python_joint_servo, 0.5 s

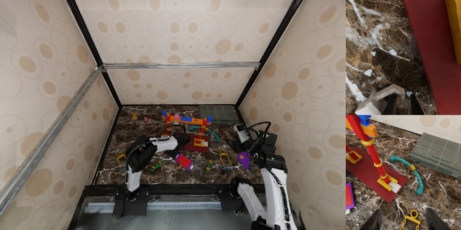R joints -13 40 51 -52 -31 -26, 227 -275 261, 75 35 -57, 42 -91 0, 53. L joints -49 110 69 -45 -16 -110, 258 62 26, 23 13 -96, 85 -51 14, 15. Camera -126 71 897, 65 -2 -76, -2 -100 0
right.servo_j([-0.234, 0.706, 0.884, -0.908, -0.545, -0.447])
right.gripper.move(0.053)
left.servo_j([-0.860, 1.920, 1.207, -0.793, -0.273, -1.922])
left.gripper.move(0.015)

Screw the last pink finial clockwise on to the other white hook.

right.gripper.move(0.054)
left.servo_j([-0.862, 1.759, 1.289, -0.962, -0.350, -1.905])
left.gripper.move(0.018)
